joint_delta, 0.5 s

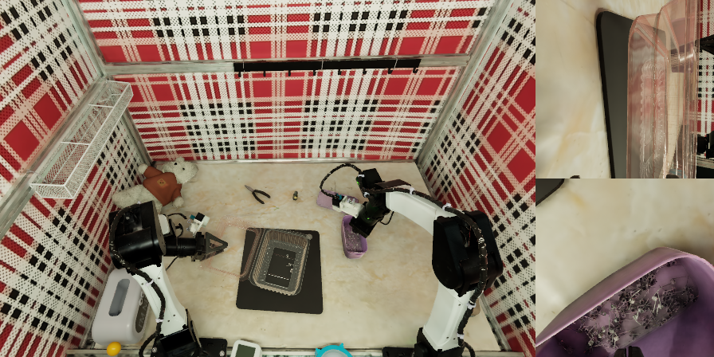R joints 16 109 77 -50 -7 -38, 363 -179 72, 12 16 -98, 81 -59 0, 3. L joints 23 116 54 -47 65 31, 295 261 49, 21 -90 -39, -9 -41 91, 47. Camera -148 64 899, 66 5 -75, 5 -100 -3

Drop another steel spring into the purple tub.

R490501480528487492515 L500500500500500500501
